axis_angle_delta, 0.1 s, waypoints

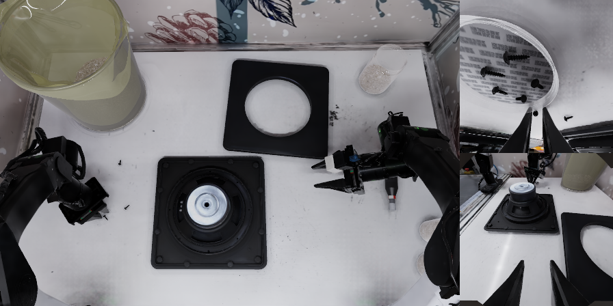R 335 -193 98, -6 88 -48, 100 6 -1, 41. L 264 334 14, -19 -17 -97, 68 -73 0, 17. Camera 147 2 848, 31 1 -95, 0 -100 -1

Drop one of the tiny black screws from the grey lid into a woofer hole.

right position: 0.0 0.0 0.1; rotation: -0.75 -0.21 -0.62 0.3; gripper: 4.0
left position: -0.4 -0.2 0.4; rotation: -0.16 0.88 -0.44 1.4; gripper: 1.6
